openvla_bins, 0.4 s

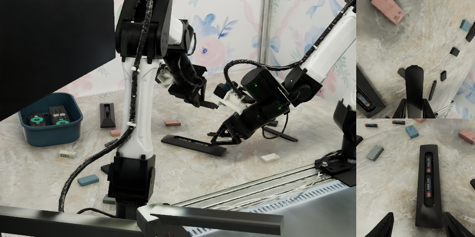R 108 48 1351, -74 47 48, 40 -28 87, 63. L 54 -50 1436, 36 61 70, 52 -76 39, 16. Camera 639, 1 -92 -40

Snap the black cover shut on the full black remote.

128 131 128 133 128 128 180 136 134 129 99 105 150 28
